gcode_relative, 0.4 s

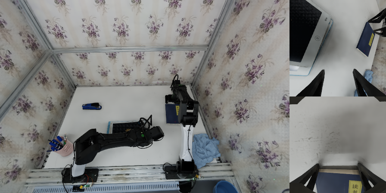R 520 -335 15, 22 1 -97, -7 -100 -3, 90. L 217 -136 76, 51 -27 -81, 38 -78 50, 64. Camera -125 -70 894, 63 -3 -77, -3 -100 1

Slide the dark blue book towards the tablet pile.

T1 G91 G1 X-34.8 Y-7.3 Z-0.2 A-0.3 B0.5 C-9.7 S90.4
T2 G91 G1 X0.0 Y0.0 Z0.0 A0.0 B0.0 C0.0 S62.8
